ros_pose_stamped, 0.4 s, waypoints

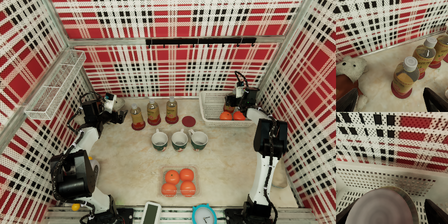R 642 -365 131, 87 8 -48, 9 -100 0, 94. L 471 317 220, 83 -36 -42, -40 -92 -1, 94. Camera -116 34 898, 64 2 -77, 1 -100 -2
right_pose: {position: {x: 0.6421, y: -0.3650, z: 0.1309}, orientation: {x: -0.861, y: -0.038, z: -0.507, w: 0.024}}
right_gripper: {position: 0.0936}
left_pose: {position: {x: 0.4708, y: 0.3166, z: 0.2197}, orientation: {x: 0.824, y: -0.174, z: 0.528, w: 0.105}}
left_gripper: {position: 0.0942}

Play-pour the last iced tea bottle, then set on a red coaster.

right_pose: {position: {x: 0.6413, y: -0.3610, z: 0.1221}, orientation: {x: -0.865, y: -0.037, z: -0.500, w: 0.023}}
right_gripper: {position: 0.0344}
left_pose: {position: {x: 0.4709, y: 0.3165, z: 0.2199}, orientation: {x: 0.824, y: -0.174, z: 0.529, w: 0.105}}
left_gripper: {position: 0.0944}
